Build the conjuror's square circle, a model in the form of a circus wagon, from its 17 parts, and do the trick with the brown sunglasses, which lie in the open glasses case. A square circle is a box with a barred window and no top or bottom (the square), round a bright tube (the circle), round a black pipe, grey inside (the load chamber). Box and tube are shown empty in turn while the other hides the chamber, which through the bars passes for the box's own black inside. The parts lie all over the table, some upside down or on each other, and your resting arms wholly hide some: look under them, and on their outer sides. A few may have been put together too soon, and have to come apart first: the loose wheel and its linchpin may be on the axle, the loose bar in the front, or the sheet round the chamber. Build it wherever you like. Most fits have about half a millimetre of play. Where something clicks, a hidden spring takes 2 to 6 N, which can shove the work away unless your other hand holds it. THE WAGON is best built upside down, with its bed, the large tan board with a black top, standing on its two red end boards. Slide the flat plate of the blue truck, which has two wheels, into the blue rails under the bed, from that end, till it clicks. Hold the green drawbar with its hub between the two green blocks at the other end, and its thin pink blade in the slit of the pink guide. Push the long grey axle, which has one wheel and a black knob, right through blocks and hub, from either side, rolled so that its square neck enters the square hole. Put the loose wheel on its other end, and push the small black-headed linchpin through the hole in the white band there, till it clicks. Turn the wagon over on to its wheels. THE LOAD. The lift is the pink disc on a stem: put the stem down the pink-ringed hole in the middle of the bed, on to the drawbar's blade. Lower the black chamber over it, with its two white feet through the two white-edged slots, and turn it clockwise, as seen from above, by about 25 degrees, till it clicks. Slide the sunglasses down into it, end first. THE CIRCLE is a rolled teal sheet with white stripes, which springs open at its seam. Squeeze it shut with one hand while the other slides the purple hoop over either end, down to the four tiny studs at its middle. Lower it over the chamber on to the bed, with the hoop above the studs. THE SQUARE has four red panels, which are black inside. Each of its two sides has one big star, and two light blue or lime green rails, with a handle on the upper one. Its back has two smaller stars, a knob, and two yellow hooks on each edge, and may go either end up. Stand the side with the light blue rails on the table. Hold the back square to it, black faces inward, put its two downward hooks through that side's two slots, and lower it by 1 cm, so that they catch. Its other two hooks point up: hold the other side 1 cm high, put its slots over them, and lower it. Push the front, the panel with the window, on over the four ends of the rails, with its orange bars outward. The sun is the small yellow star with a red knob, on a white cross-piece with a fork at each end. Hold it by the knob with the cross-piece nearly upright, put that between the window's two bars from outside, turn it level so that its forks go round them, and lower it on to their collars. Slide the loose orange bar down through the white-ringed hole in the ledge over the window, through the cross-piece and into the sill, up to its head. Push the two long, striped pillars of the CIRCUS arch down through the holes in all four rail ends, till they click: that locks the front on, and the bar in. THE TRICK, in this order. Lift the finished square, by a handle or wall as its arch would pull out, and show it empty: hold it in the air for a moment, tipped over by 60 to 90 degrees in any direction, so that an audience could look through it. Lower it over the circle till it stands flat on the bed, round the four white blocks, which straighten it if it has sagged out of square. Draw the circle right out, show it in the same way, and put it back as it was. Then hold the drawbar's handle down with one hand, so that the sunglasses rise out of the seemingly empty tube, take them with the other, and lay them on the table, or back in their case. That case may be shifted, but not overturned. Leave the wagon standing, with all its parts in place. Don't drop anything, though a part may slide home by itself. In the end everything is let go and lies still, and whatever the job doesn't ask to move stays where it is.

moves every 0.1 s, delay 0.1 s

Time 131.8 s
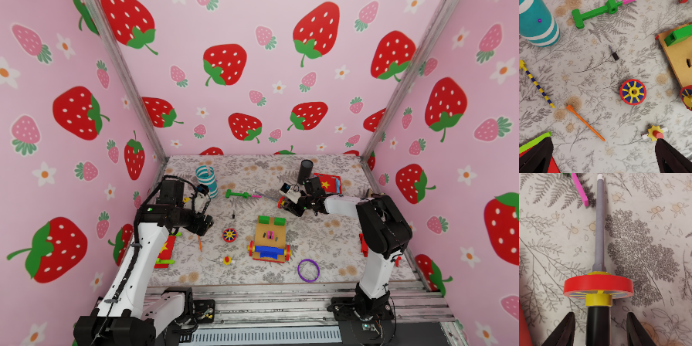C548 R539706390448574542552490585036 L457667349524585547588501452087

R500500499500499500475
R500500499500499500482
R500500499500499500482
R500500499500499500482
R500496499
R500492500500500500490
R500481500
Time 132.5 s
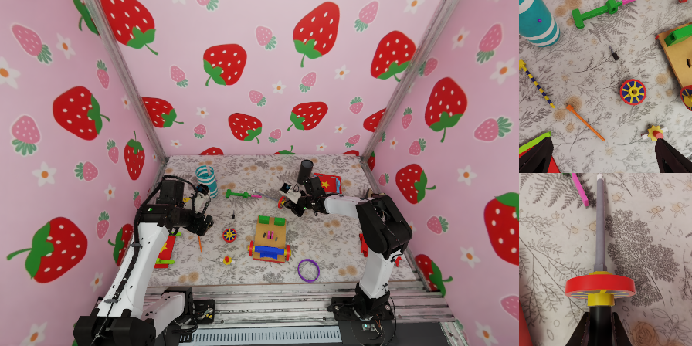C548 R539706390448574542552490585019 L457667349524585547588501452087

R501471500
R501462499
R501454499
R500461500503500501490
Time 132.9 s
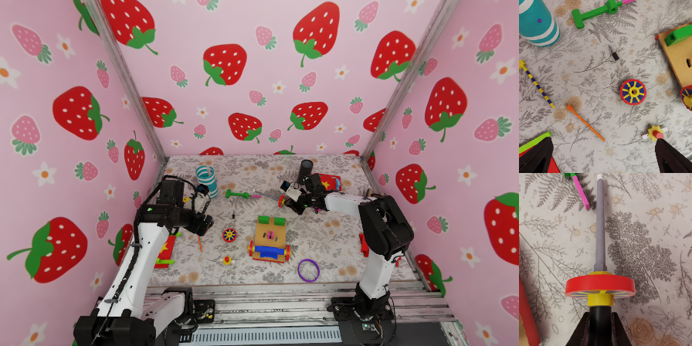C548 R539702390448576540552491585019 L457667349524585547588501452087

R500473500
R501485498
R501490497
R501488499
